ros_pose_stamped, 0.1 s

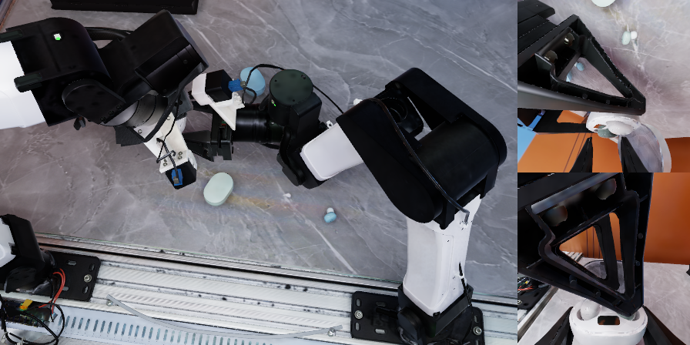R 229 98 143, -9 100 1, 99 9 6, 59. L 231 107 178, 53 -2 -85, -43 86 -28, 24. Camera -99 -70 701, 42 5 -91, 13 -99 0
right_pose: {position: {x: 0.2285, y: 0.0982, z: 0.1432}, orientation: {x: -0.459, y: -0.533, z: -0.493, w: 0.512}}
right_gripper: {position: 0.0587}
left_pose: {position: {x: 0.2309, y: 0.1066, z: 0.1782}, orientation: {x: -0.256, y: 0.927, z: -0.081, w: 0.261}}
left_gripper: {position: 0.0244}

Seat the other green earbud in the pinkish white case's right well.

right_pose: {position: {x: 0.2286, y: 0.0982, z: 0.1433}, orientation: {x: -0.459, y: -0.533, z: -0.493, w: 0.512}}
right_gripper: {position: 0.0458}
left_pose: {position: {x: 0.2188, y: 0.1069, z: 0.2172}, orientation: {x: -0.248, y: 0.928, z: -0.085, w: 0.263}}
left_gripper: {position: 0.0209}
